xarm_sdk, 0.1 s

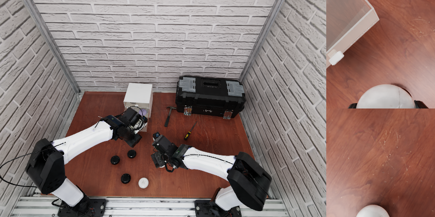R 233 -49 78, 43 29 -85, 53 -85 -1, 72. L 303 98 118, 32 -13 -94, -67 -73 -12, 50. Camera -116 -48 884, 63 -1 -78, 1 -100 1
right.set_servo_cartesian([233.2, -49.0, 77.6, -179.1, -31.3, 31.8])
right.set_gripper_position(702)
left.set_servo_cartesian([302.6, 97.7, 118.5, -172.4, -18.6, -45.0])
left.set_gripper_position(484)

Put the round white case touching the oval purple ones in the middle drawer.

right.set_servo_cartesian([198.3, -59.3, 72.4, -179.9, -29.7, 33.7])
right.set_gripper_position(707)
left.set_servo_cartesian([336.9, 87.4, 131.2, -170.5, -16.9, -62.0])
left.set_gripper_position(375)
